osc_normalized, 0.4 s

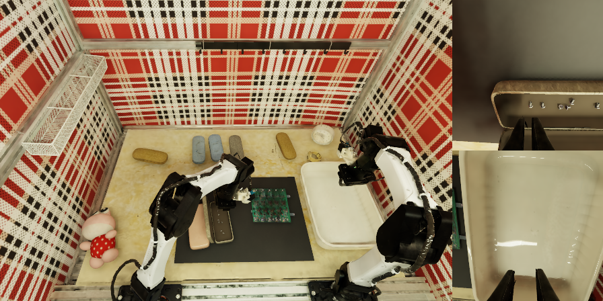R 314 -361 174, 16 2 -99, 9 -100 0, 20. L 293 81 46, -4 21 -98, -99 -14 1, 9. Camera -128 80 895, 64 -3 -77, -2 -100 1

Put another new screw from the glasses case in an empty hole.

[0.000, 0.000, 0.000, 0.000, 0.000, 0.000, 0.57, -0.004, 0.025, -0.068, 0.000, 0.000, 0.000, 0.81]
